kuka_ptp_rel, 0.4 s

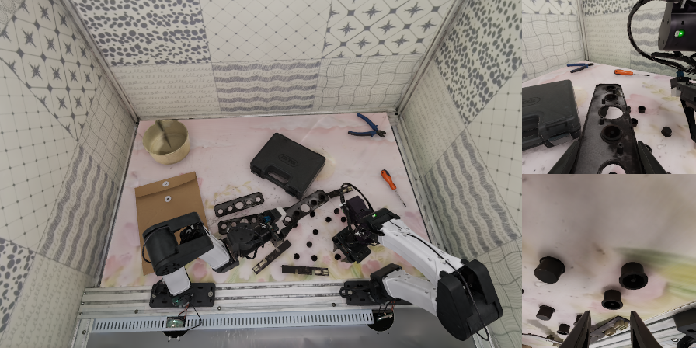R joints 25 62 30 -56 -16 79, 111 -200 37, -10 27 -96, -82 -57 -8, 35. L joints -61 99 18 77 -5 3, 206 -32 124, 56 -82 -8, -83 -56 -4, 49. Camera -139 38 977, 51 2 -86, -1 -100 -2

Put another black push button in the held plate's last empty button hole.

R: PTP_REL {A1 0.03, A2 5.08, A3 -0.10, A4 2.04, A5 0.02, A6 0.07}
R: GRIP(36.4)
L: GRIP(25.3)
